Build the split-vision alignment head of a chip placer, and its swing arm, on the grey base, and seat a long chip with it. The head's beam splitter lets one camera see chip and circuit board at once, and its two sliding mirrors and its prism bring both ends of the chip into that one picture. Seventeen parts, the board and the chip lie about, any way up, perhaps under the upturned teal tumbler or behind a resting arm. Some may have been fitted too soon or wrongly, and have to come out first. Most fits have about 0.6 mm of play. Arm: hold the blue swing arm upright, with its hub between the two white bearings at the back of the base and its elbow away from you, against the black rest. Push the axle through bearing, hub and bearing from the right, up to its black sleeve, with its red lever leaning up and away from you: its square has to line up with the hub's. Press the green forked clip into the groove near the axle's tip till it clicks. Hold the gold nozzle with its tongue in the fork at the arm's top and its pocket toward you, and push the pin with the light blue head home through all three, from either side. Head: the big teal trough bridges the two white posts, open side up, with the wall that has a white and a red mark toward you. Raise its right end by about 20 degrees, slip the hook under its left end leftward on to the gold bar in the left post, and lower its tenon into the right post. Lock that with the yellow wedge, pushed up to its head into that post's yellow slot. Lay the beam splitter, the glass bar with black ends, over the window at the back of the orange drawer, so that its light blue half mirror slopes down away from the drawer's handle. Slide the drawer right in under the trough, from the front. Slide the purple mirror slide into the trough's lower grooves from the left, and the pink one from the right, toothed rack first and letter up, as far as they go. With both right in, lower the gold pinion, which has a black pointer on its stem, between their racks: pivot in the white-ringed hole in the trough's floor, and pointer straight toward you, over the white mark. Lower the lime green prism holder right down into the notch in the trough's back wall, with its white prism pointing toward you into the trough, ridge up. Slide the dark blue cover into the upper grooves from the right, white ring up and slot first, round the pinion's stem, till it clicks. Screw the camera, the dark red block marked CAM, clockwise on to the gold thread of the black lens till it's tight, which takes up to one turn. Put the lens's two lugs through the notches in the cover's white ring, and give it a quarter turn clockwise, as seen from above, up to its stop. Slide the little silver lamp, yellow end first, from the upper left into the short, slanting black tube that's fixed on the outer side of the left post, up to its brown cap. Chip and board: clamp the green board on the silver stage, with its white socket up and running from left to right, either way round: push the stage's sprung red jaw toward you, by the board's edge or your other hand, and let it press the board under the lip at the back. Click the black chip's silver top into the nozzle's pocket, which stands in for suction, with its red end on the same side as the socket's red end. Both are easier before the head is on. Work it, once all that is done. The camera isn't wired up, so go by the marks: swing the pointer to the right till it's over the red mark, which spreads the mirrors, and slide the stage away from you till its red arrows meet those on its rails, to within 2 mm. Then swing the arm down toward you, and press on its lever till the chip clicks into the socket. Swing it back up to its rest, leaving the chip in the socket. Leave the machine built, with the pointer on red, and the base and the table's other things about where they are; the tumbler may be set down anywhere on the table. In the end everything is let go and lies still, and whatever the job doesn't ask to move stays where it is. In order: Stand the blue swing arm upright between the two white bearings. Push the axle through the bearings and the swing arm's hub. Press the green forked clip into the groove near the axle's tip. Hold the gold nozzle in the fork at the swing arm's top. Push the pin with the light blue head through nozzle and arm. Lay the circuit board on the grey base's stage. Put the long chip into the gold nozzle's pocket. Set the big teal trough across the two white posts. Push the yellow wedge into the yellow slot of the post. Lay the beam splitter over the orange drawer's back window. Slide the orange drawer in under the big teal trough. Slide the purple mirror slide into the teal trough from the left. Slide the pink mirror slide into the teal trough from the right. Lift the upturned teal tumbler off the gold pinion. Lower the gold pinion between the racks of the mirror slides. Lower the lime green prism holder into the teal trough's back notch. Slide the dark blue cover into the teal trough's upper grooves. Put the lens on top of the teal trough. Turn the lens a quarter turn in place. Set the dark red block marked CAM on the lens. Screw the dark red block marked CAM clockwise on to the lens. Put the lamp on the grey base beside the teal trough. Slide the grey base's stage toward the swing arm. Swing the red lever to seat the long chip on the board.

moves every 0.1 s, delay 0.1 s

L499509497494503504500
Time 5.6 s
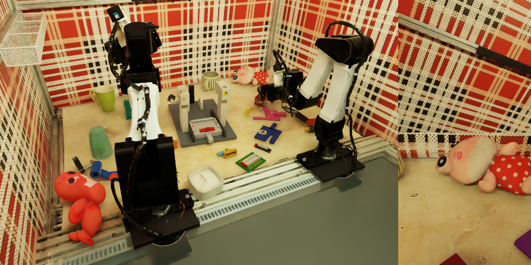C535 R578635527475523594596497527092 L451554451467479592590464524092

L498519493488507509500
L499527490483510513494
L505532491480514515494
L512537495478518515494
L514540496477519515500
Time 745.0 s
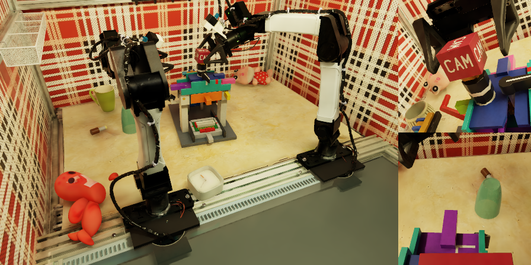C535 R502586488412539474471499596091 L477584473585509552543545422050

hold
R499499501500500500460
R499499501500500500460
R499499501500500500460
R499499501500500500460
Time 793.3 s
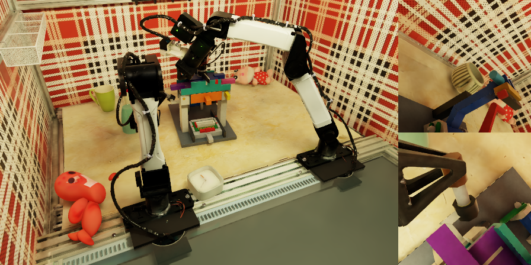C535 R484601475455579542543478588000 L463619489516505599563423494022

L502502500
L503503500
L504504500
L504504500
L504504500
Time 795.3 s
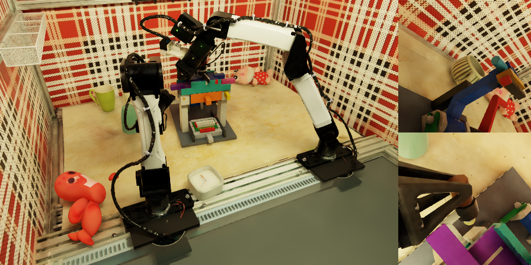C535 R484601475455579542543478588000 L468623490516505599563423494022

L502502500
L502502500
L502502500
L502502500
L502502500
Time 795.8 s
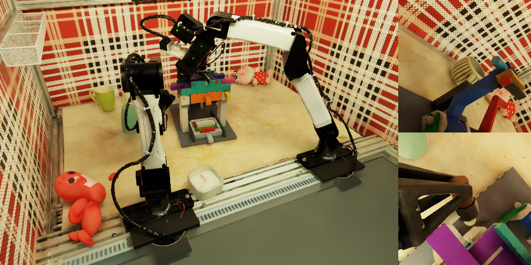C535 R484601475455579542543478588000 L468623490515505599563423494022

L502502500
L502502500
L502502500
L501502500
L501502500
L501502500
L501502500
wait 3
L501502500
L502503500
L502503500
L503503500
L503503500
L503503500
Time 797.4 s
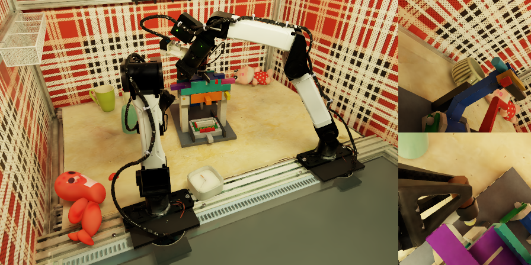C535 R484601475455579542543478588000 L468623489514504599563423494022

L503503501
L503503501
L503503501
L503503501
L502503501
L502503501
L503503501
L503503501
L502503501
L502503501
L503503501
L500502500
L497501500498501499490
L498501500498501499518
L498501500498501499518
L498501500498501499516
L496496501
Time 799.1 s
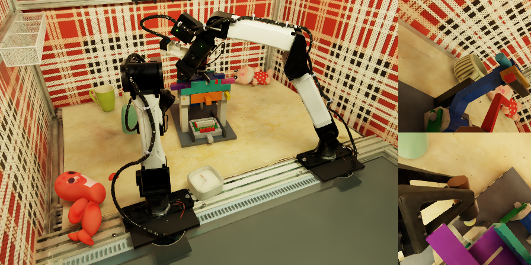C535 R484601475455579542543478588000 L469625489515507599563422496038

L496493501
L496492501
L497491501503499500500
L497491501503499500500
L497491501503499500500
L497491501503499501500
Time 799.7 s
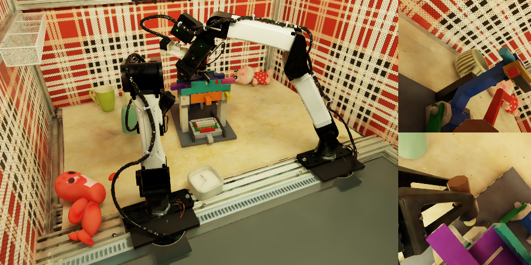C535 R484601475455579542543478588000 L469626489516508598562422497038

L497491501503499501500
L498492501
L498494501
L499496500
L499498500
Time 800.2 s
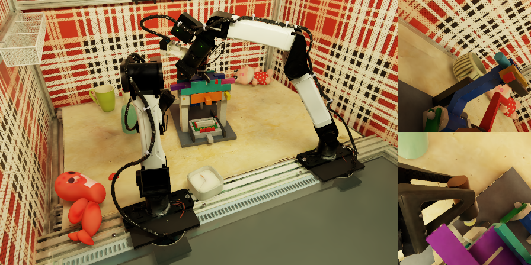C535 R484601475455579542543478588000 L469624490516506599562422495038

hold
hold
hold
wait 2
R505494494499502503514 L499501494
R511488489499503506509 L498500488
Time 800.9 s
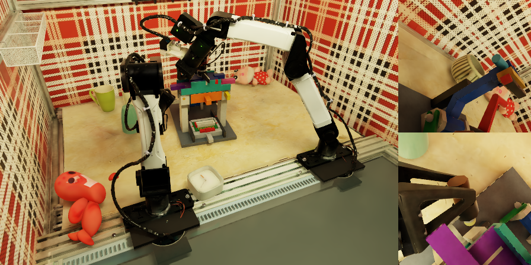C535 R484601475455579542543478588001 L468624490516506599563422495038

R518480485499504511515 L498500476
R520470483499505515506 L498503465
R521467486500507519514 L502505459493500499500
R521470491500508520509 L506505457488500499500
R524481498500509518514 L514506457483500498500
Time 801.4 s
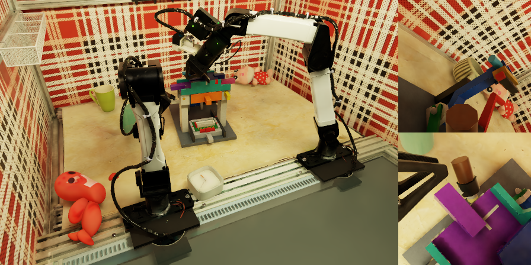C535 R495594468448574542548485586026 L466618478512504599563423495038

R524487503499509518509 L517516457478499497500
R524491506499509518507 L519532459471497495500
R524491507499509519500 L520544459467495493500
R519490507500508517500 L522550461466494493494
R515489508500507516500 L522548463468492493494
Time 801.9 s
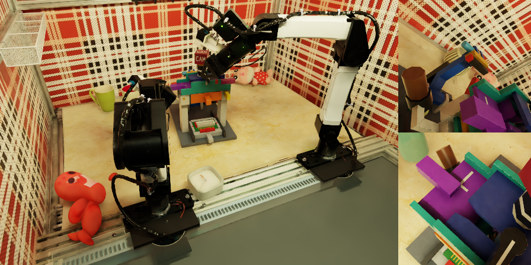C535 R508593467440566545556494583036 L473610464512511599563422501038

R505491508500506512500 L524543469473491493490
R499495507500505508500 L525534474479489494493
R495496506501504505500 L525527480484487495489
R496499505501503503500 L523522486488485496492
R497501504501503502500 L521516490493483496489
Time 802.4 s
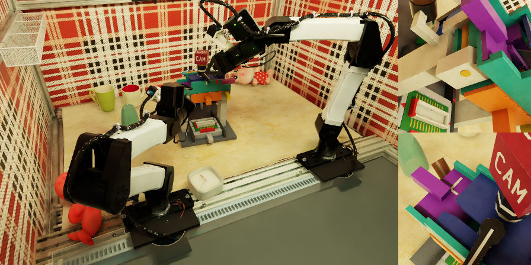C535 R511590468435560547559500581036 L490616452514529595557420516022

R497502504 L520512492498482496493
R498501503 L521508496502482496491
R498501502 L522501499507483495494
R498502501 L524495506510483494489
R499503500 L526490510512484493493
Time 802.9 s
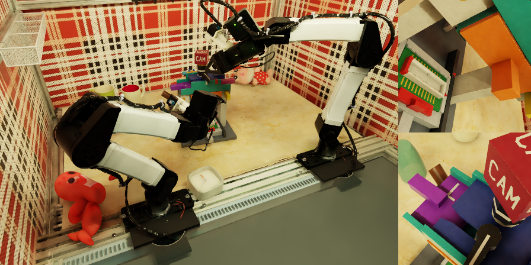C535 R510590469435558550561500579036 L504622449506532594554419524003

R499503500 L528488516513485493500
R499504500 L528488518513487492500
R499503500 L529486519513489492500
R499503499 L528488518512490493500
R500502500 L521492513509493495500
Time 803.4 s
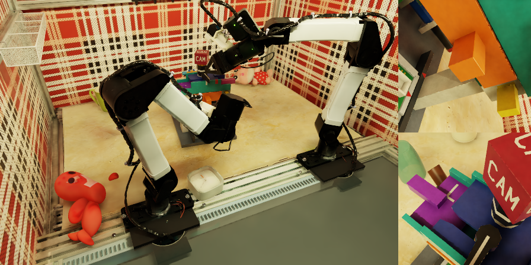C535 R510590469435558550561500579036 L518621455496521598547414520000

R500501500 L516495510507494497500
L513498507505495499500
L515500507503496501500
L515504505502497502500
L511506503501498503500
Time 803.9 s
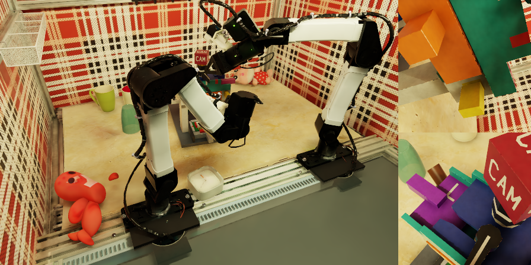C535 R510590469436558550561500579036 L526617460491511599539409514000

L509508502499499504500
L509509502498499505500
L510508502498499505500
L511511502497500506500
L509513501497500506500
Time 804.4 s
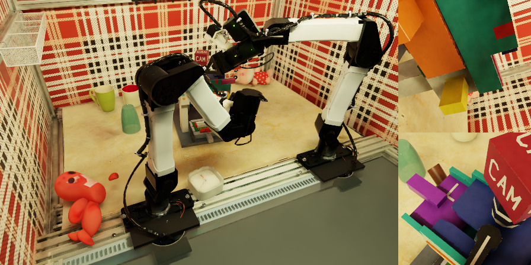C535 R510591469436558550561500579036 L529615462490509599537408512000

L506513500497500506500
L504514499497500506500
L503514498497500506500
L503513498497500506500
L503514498496500506500
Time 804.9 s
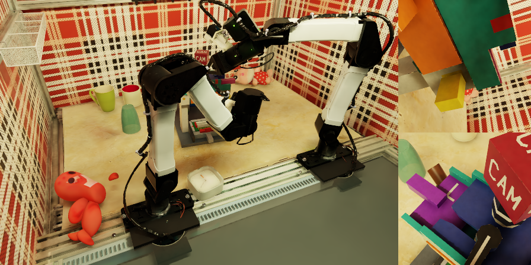C535 R510591469436558550561500579036 L530616462490509599537408512000

L503512498497500505500
L501508499498500504500
L500505499
L499502500
L500501500
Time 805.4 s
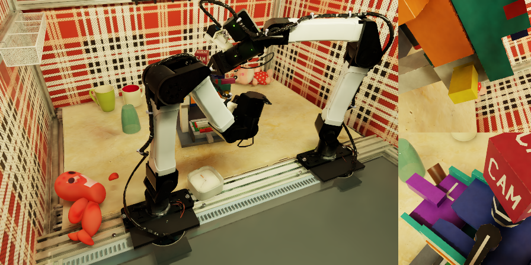C535 R510591469436558550561500579036 L531618462490511599541410514000

hold
hold
hold
L498500505
L496500509
L495500515
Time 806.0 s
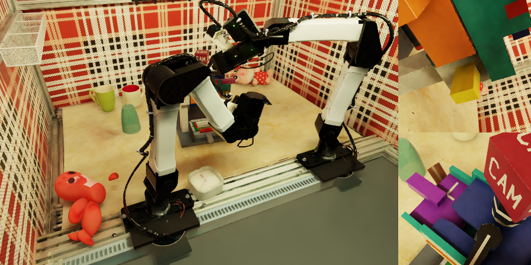C535 R510591469436558550561500579036 L531619462489511599543411515000

L495499519
L497497519
L499496517501502498500
L500495514501502497500
L501496512501502497500
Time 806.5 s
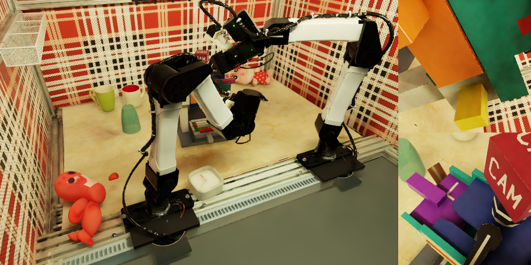C535 R510591469436558550561500579036 L528619468488512599544411516000

L501497510501502498500
L501498509
L500497509
L500496508501501497500
L498495508502500497500
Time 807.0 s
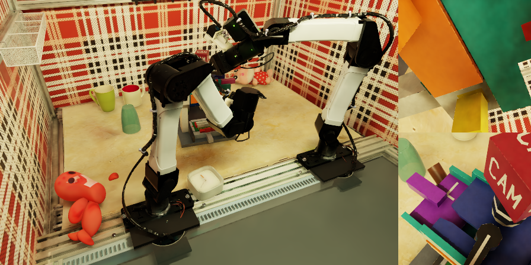C535 R510591469436558550561500579036 L528619470488512599544412516000

L496495508502500497500
L494496508502499497500
L493495507502498497500
L493495507502498497500
L494496507502498498500
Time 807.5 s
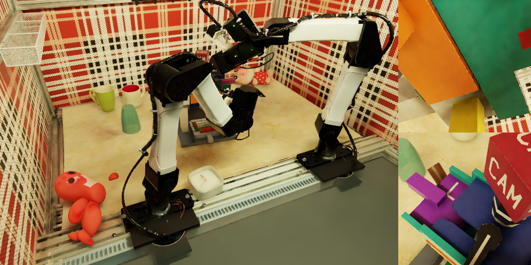C535 R510591469436558550561500579036 L528619471488511599543411516000

L494496507502498498500
L494496507502498498500
L494496506502498497500
L494496506501498497500
L494496506502498497500
L494496506502498497500
L494496506502498497500
L493496507501498497500
L493496506501498497500
L493496506502498497500
L494496506502498497500
R500500500500500500494 L499497494501499497500
R500500500500500500494 L504498481501499497500
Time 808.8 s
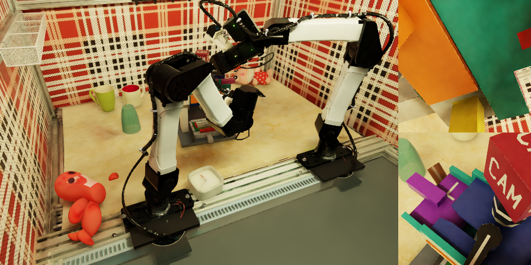C535 R510591469436558550561500579035 L528619471488511599543411516000

L505506472500500500500
L503513466499501502500
L495515474496502509500
L490511484494503513500
L489507491492504517500
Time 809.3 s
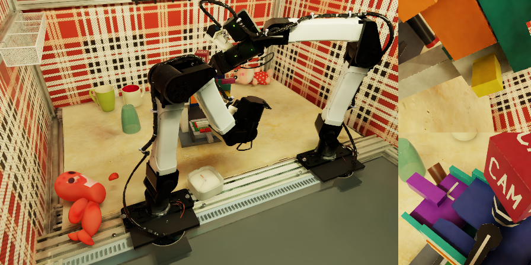C535 R510591469436558550561500579031 L531624462490514599552416517000

L489509493490506521500
L491514494488508524500
L491519494487509525500
L491520494487509526500
L490519493487510526500
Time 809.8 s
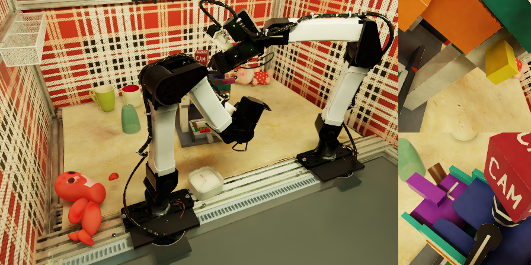C535 R510591469436558550561500579031 L529627460492523597573435521000

L491518493486510526500
L490518493486510525500
L490518494486509525500
L491517494487509525500
R498506498 L492514495487509524500
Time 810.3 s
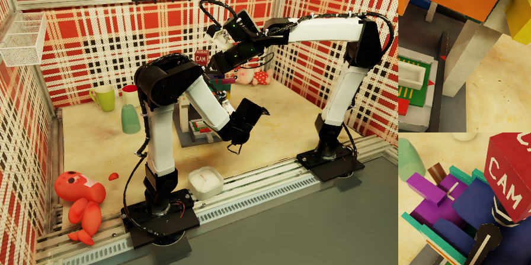C535 R510591469436558550561500579031 L526634458494534594591463520000

R495512497499499500500 L493511495488510524500
R495519496 L493509496488509523500
R496525496 L492509495488509523500
R498526496 L491508495488509523500
R498522497 L490509495488509523500
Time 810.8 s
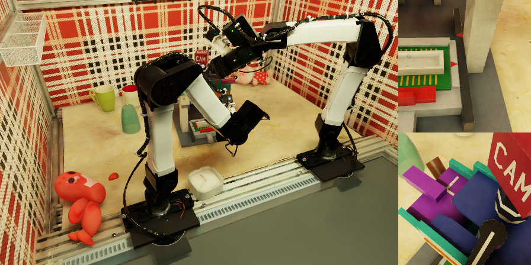C535 R510595469437559549561499579031 L524640456491545589599496512000

R498514500 L489510494487509523500
R500509502 L489510494487509524500
R503504504 L489511494487508524500
R506502505 L488512493487508524500
R510500507 L486515493487508525500
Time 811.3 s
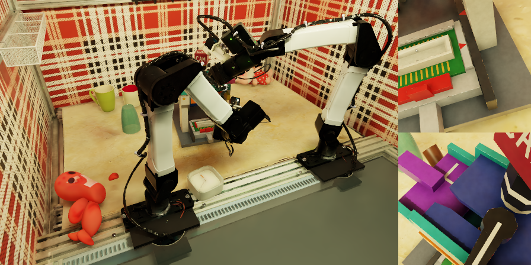C535 R510601470437560549561500579031 L522643454486554583596527499000

R512498506 L485515492486508525500
R513497506 L486514491487508525500
R512497506 L488512491487509525500
R512498506 L487512491487509525500
R511498506 L487511492488508524500
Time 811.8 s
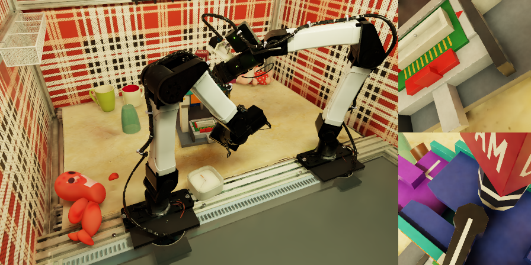C535 R513601473437560549561501579031 L518648451477559577582554483000

R509499504 L489508494491505518500
R508498503 L490506494493504513500
R507499501 L491504495495502510500
R507498501 L491505495496502509500
R507498501 L492505495497502508500
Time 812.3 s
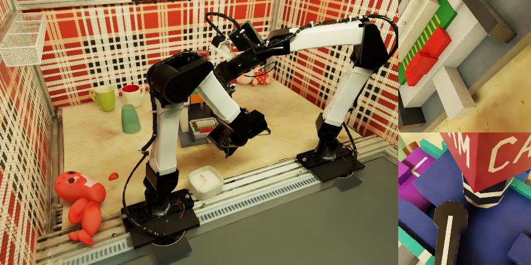C535 R515601475437560548561501579031 L515651449470562573568567471000

R507498502 L494503497498501505500
R507498502 L495501498499500503500
R506498501 L495501498
R505499500 L495501498
R505499500 L495501498
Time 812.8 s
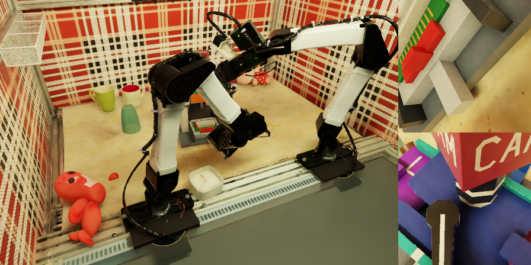C535 R516601476436560548561501579031 L514652449468562572564570468000

R505499500 L496501499
R504498500 L496501499
R501498500 L497501499
L497501499
L497501499
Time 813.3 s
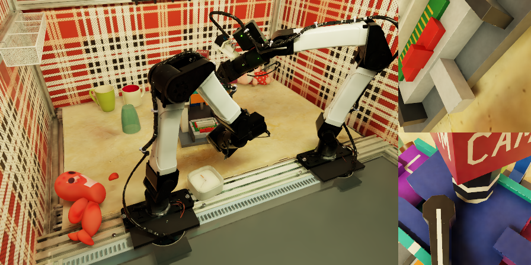C535 R517600476435559548561501580031 L514652448468562572564570468000

L497501499
L498501500
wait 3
R501500501
R502500502
R502500502
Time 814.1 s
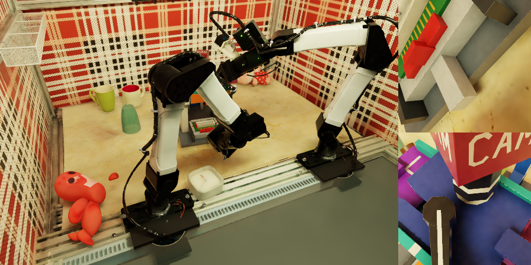C535 R517600476435559548560501580031 L513652448467562572564570469000

R502500503
R502500502
R503500503
R502500502
R502499501
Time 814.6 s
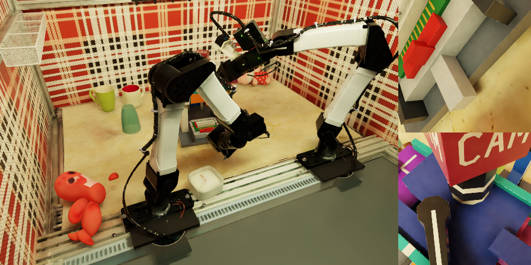C535 R518600477435559548561501580031 L513652448467562572564570469000

hold
hold
R501499501 L499505501
R501499502 L498511502
R501500502 L497513505
R501500502 L498511508
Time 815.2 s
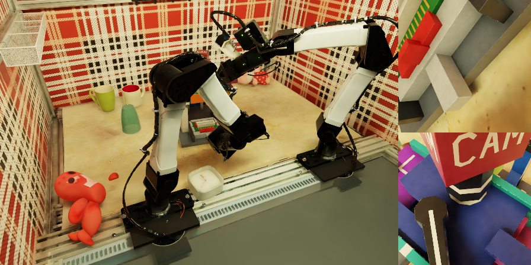C535 R518600477435559548560501580031 L513654448467562572564570468000

L498505511
L500502512
L499500511
L499500511
L498500511
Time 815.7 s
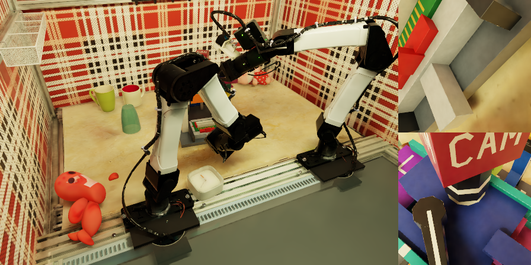C535 R518600477435559548560501580031 L512656452467561572564571470000

L499501511
L499501512
L499501514
L498501517
L498500520
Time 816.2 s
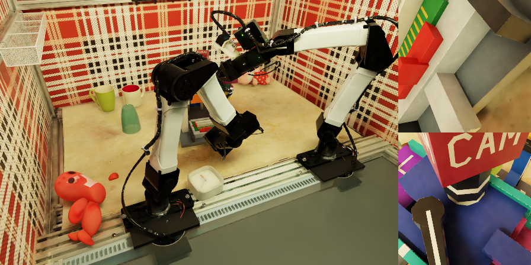C535 R518600477435559548560501580031 L510656455466561572563571468000

L499499520
L500497519
L502496517502500497500
L503495518502500497500
L503495518502500497500
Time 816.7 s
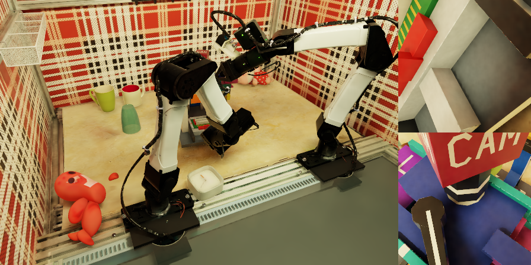C535 R518600477435559548560501580031 L508657458466562571562571467000

L504494518503500497500
L503494520503499496500
L503494522503498495500
L503495521504498494500
L503495521504497494500
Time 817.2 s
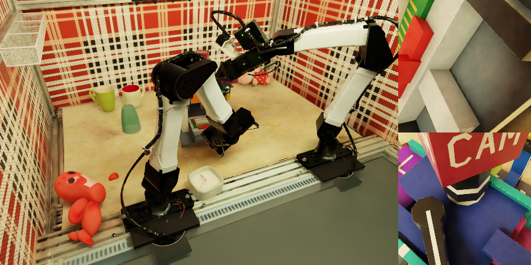C535 R518600477435559548560501580031 L508657459466562571559573465000

L503495520504497493500
L503495520504497493500
L503495520504497493500
L503495520504497493500
L503495520504497493500
L503495520504497493500
L503495520504497493500
L503495520504497493500
L503495520504497493500
L503495520504497493500
L503495520504497493500
L500500500500500500500
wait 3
R499497497 L503498498502498496500
R498495494 L506496496504496492500
R501487491 L508495496504497492500
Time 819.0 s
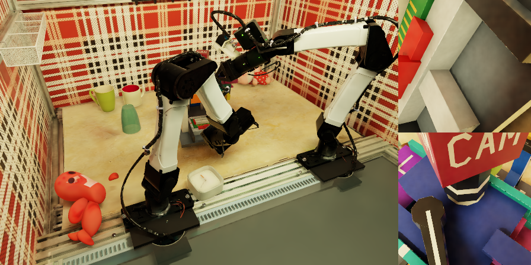C535 R518600477435559548560501580031 L508657459466562571559573465000

R505479491 L509493498503498494500
R514472484 L507493501502498496500
R520469480 L504493503502498497500
R519477482 L504492505502499498500
R518483484 L504492507502499498500
